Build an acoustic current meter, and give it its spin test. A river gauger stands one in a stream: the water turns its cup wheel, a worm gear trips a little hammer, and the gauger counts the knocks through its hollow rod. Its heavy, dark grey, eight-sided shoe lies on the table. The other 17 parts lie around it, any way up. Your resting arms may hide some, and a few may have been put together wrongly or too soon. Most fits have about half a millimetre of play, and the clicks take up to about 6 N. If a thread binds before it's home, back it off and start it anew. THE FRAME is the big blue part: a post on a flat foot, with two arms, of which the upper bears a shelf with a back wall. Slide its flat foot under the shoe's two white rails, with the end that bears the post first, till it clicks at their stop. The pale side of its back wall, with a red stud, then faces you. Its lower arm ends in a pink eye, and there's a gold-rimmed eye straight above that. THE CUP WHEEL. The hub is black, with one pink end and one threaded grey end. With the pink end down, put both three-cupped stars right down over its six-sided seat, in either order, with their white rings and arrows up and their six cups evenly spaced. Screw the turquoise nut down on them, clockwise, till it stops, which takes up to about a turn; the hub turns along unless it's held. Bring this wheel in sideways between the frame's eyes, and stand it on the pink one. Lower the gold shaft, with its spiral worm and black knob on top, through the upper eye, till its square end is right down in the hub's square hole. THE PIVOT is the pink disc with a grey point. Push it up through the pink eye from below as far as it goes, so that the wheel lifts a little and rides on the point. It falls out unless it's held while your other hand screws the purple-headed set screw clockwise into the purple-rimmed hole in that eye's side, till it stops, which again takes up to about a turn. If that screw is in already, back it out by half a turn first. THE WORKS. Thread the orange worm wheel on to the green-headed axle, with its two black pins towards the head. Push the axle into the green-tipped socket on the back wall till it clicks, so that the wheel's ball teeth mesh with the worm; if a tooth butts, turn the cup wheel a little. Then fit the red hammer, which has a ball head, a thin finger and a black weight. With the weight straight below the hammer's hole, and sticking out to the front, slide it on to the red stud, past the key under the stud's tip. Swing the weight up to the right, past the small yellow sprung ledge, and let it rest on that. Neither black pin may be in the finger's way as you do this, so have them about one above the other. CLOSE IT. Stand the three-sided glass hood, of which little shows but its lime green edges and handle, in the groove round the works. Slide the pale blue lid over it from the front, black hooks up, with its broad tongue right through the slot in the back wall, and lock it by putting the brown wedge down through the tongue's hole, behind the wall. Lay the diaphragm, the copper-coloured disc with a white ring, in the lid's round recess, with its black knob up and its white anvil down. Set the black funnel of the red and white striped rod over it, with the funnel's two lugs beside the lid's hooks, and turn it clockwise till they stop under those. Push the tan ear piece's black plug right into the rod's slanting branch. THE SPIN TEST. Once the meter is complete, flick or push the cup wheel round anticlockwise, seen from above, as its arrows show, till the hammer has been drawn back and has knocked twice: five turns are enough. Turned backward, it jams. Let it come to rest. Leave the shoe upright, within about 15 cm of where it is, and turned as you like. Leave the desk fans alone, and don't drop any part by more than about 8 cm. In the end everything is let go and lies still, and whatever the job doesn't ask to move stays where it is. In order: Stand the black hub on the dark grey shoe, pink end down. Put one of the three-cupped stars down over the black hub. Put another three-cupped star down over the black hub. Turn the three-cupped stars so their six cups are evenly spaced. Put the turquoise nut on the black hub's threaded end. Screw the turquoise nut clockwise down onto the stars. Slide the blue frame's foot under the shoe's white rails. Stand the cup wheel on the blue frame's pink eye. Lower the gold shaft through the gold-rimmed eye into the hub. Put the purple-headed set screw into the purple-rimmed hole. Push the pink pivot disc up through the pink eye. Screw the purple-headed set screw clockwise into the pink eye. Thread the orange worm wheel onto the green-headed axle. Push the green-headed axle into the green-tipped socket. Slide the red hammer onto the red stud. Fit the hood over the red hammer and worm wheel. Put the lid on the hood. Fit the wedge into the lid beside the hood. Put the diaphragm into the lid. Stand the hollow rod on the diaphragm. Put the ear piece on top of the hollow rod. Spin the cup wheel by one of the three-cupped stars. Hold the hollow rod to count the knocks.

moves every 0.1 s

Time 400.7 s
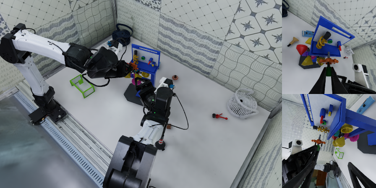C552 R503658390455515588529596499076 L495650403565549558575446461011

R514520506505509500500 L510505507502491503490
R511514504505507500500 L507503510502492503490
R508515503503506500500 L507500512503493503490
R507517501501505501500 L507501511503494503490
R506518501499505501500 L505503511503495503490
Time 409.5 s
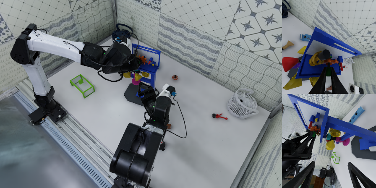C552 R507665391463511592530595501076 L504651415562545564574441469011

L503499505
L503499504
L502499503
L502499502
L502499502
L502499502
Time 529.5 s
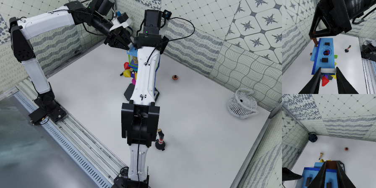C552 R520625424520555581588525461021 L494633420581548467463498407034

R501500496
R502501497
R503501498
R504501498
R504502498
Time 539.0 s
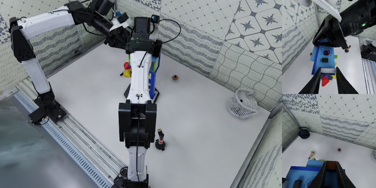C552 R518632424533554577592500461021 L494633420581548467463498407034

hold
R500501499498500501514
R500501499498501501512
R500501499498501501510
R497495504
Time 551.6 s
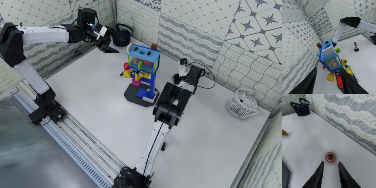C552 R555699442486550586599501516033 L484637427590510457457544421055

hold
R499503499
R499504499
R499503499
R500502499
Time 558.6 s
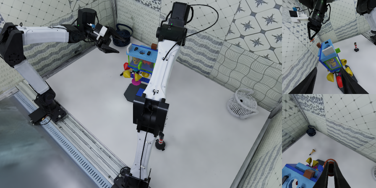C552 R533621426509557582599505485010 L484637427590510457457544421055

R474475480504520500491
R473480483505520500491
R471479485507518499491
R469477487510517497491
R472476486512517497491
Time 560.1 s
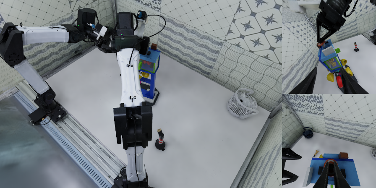C552 R506626420534554577592499460010 L484637427590510457457544421055

R502488492505501500491
R501489493505501500491
R501486493505501500491
R501482494506501500491
R501481494506501500491
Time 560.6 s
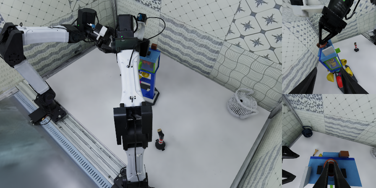C552 R506628420534555576592498460010 L484637427590510457457544421055

R501481494506501500490
R501481494506501500490
R501481494506501500490
R501483494506501500490
R501488496504501500490
R501496499
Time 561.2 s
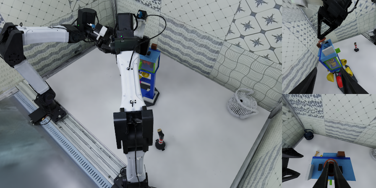C552 R506623418535550579591501459010 L484637427590510457457544421055

R501501502
R500504502
R500504502
R500503502
R500503502
R500503502
R500503502
R500503502
R500503502
R500502501
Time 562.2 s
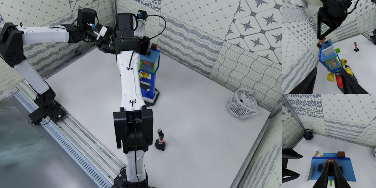C552 R506623418535550579591501459010 L484637427590510457457544421055

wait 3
R499502499
R498506498
R497509497
R496512496
R497509495
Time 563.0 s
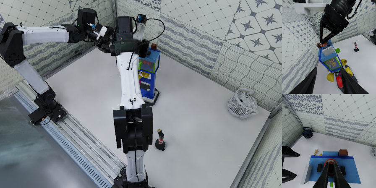C552 R505629419535553577591499459010 L484637427590510457457544421055

R498503495503500500490
R500497495505500501490
R500495495505500501490
R500497495504500501490
R500499495503500500490
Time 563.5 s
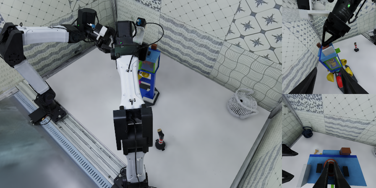C552 R505631419535552578591500459010 L484637427590510457457544421055

R500499494
R500499494
R500499494
R500499494
R500499494
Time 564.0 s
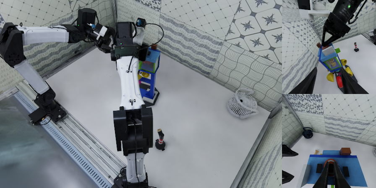C552 R505631419535551579591501459010 L484637427590510457457544421055

R500499494
R500499494
R500499496
R500499498
hold
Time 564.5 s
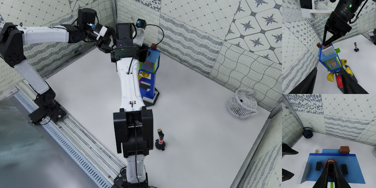C552 R505631418535551579591501459010 L484637427590510457457544421055

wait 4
R500499499
R500500499
R500500498
hold
R500502499
R501504500
R500505500
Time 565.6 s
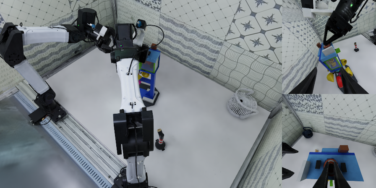C552 R505631417535551579591501459010 L484637427590510457457544421055

R500504501
R500504501
R500504502
R500504502
R500504502
R500504502
R500504502
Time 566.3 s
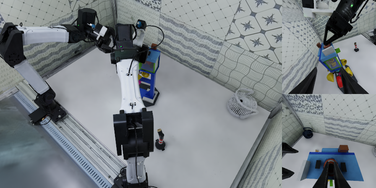C552 R505631417535550579591501459010 L484637427590510457457544421055

R500504501
R500504501
R500504501
R500504501
R500504501
R500503501
R500504501
R500504501
R499504501
R499503502
R499503502
R499503502
R499503503
R498503503
R499503503
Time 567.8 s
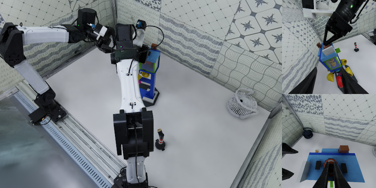C552 R505632417535550579591501459010 L484637427590510457457544421055

R499502502
hold
hold
hold
hold
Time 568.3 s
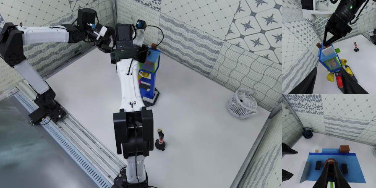C552 R505632418535550579591501459010 L484637427590510457457544421055

R499502500
R499503500
R500504500
R500505500
R500505500
R500505500
R500505500
R500505500
R500505500
R500505499
R500505499
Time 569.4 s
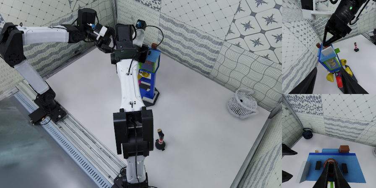C552 R505632418536549580591501458010 L484637427590510457457544421055

R500505499
R500505499
R500505499
R500505499
R500505499
R499505499
R499503499
R500500499
R500500499499500500514
R500501499498500500512
R500500499499500500510
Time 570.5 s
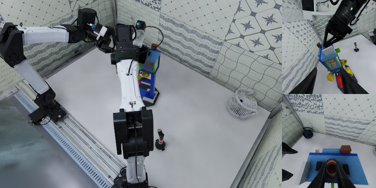C552 R505633418535550580591501459021 L484637427590510457457544421055

R501497500
R502497500
R502497500
R502497500
R501497500
R501497500
R501497500
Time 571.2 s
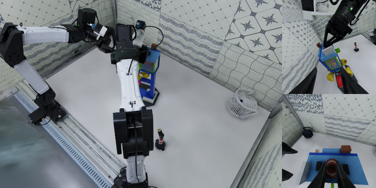C552 R505633418535550579591501459021 L484637427590510457457544421055

R501497500
R500497500
R500498500
R501498500
R501498500
R501498500
R500498500
R501498500
R500498500
R500496497
R500493494500501500500
R498488488
R497483483499502500500
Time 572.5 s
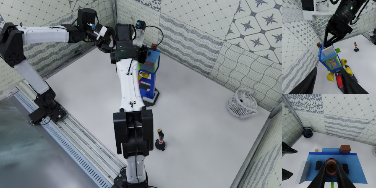C552 R505633417535551578591500459021 L484637427590510457457544421055

R496481472498503502514
R496479462498504504514
R498488455498506506508
R500494452500507507500
R503500455500508506500
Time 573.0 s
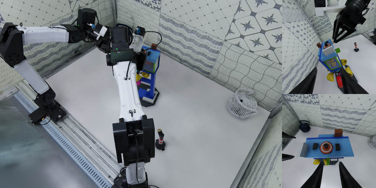C552 R503635404536561570589500454035 L484637427590510457457544421055

R503505459501509505500
R502506463503509503500
R502506465504509502500
R502506467506509501500
R503506469507510500500
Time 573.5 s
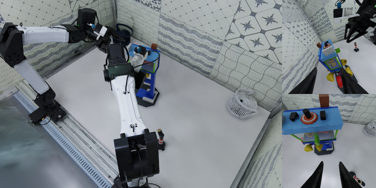C552 R503647389541568561585498447035 L484637427590510457457544421055

R503507470507509499500
R503508472507510498500
R503509473508510497500
R503510474508510497500
R505512474509510497500
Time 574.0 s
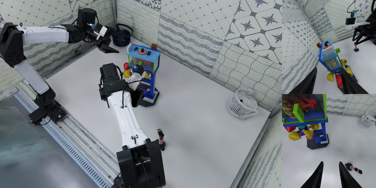C552 R503659376548569555580492440035 L484637427590510457457544421055

R506513474510510496500
R506513476510510496500
R506513478511510496500
R507513479512511496500
R508514478512511496500
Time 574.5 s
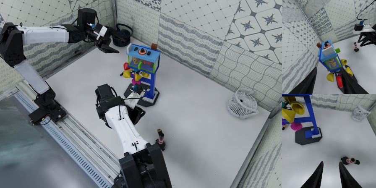C552 R504672364557565549573486434035 L484637427590510457457544421055

R510515479514511497500
R512516479515512497500
R513515480515511497500
R514515483518512498500
R516516485520513499500
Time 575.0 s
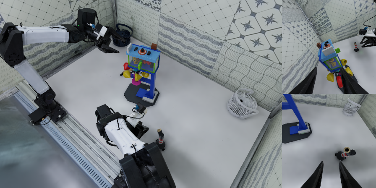C552 R509685352567560545564484425035 L484637427590510457457544421055

R515513488520512500500
R517510490520511501500
R518505493519510501500
R518503495517509501500
R516500498515508500500
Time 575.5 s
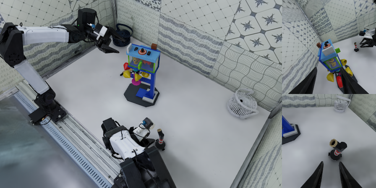C552 R516694345572555542554493416035 L484637427590510457457544421055

R513499500513507500500
R508496503512504499500
R507494503510503499500
R507493502509502499500
R508494501508503499500
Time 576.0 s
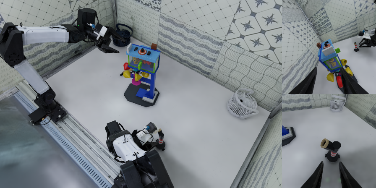C552 R519696343574554541550497413035 L484637427590510457457544421055

R508495500507502498500
R508495500506502498500
R508495500506502498500
R507494502506501498500
R504493503505500497500
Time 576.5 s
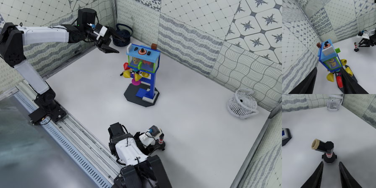C552 R521697341575553539547499412035 L484637427590510457457544421055

R503492505505500497500
R502491506505500497500
R502491506505500497500
R502491505505500497500
R502493504504500498500
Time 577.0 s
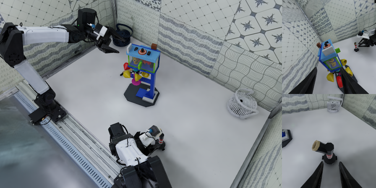C552 R522697341576551540547500412035 L484637427590510457457544421055

R501494503503500499500
R501497502
hold
hold
hold
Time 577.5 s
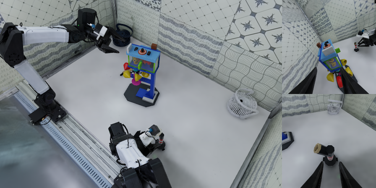C552 R522695342576550541547501412035 L484637427590510457457544421055

hold
R500505503500499501500
R501510506500498502500
R505514509500498502500
R505515511500497502500
R503514513500496503500
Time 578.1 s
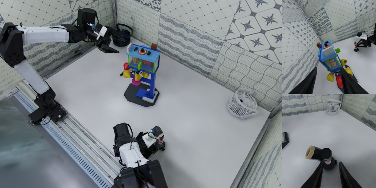C552 R526699342578549540546500411035 L484637427590510457457544421055

R499511513500495503500
R498509513501495504500
R498508512501496504500
R500509511501497504500
R499508510501497504500
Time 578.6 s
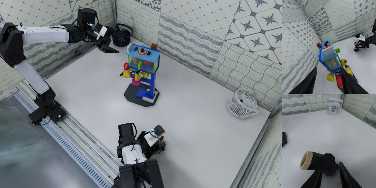C552 R528701345578548541546500411035 L484637427590510457457544421055

R500507508501497503500
R500506506501498503500
R499506505500498503500
R497505505500498503500
R495505505500497503500
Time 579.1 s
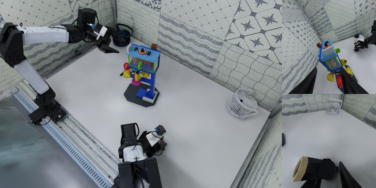C552 R530701345578548540546500411035 L484637427590510457457544421055

R495505504500498504500
R495505504500498504500
R495505504500498504500
R496504504501498503500
R497502503501499502500
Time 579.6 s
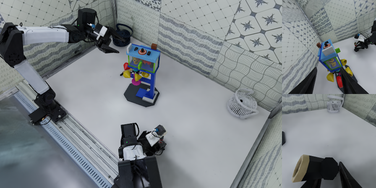C552 R529702346577549541547500412035 L484637427590510457457544421055

R498501502
hold
hold
hold
R500499500501500500464
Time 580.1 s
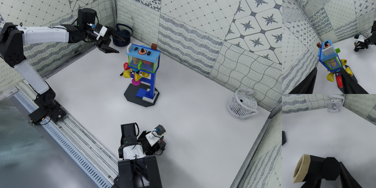C552 R528703346576550541548500412026 L484637427590510457457544421055

R500499500501500500464
R500500500501500500485
R501499500500500500484
R501499500500500500484
hold
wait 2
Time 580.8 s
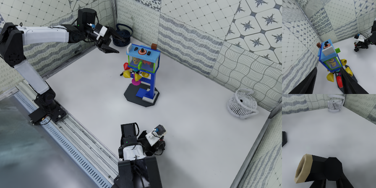C552 R528702346576550542548502412017 L484637427590510457457544421055

hold
R500498498498500500490
R500495496497500499490
R497484498496498500490
R494474501497497502490
R485461508495492504490
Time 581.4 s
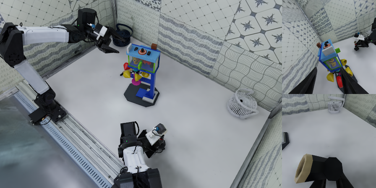C552 R528697346574551543549502413017 L484637427590510457457544421055

R477456511491487506490
R470455510486482508490
R467456508483480508490
R465458507481477508490
R464459507481476508490
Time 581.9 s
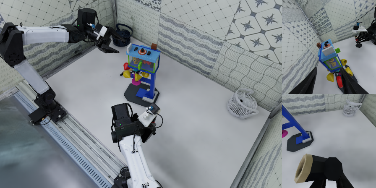C552 R515676354557562554567503426017 L484637427590510457457544421055

R469458512484476507490
R474455518488477506490
R482451524492476505490
R487447528495475504490
R490445530497473503490
